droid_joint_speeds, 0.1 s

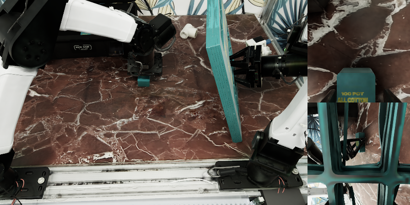R joints -28 93 47 -55 -68 -20, 269 -269 119, 36 86 -37, -4 -38 -92, 50. L joints -50 128 95 -37 -19 -43, 360 -37 23, 42 -2 -91, -7 -100 -1, 60. Camera -201 -38 563, 62 -3 -78, -4 -100 1

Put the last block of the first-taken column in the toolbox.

[0.00, 0.00, 0.00, 0.00, 0.00, 0.00, 0.93, 0.00, 0.01, 0.03, -0.04, 0.02, 0.02, 0.72]
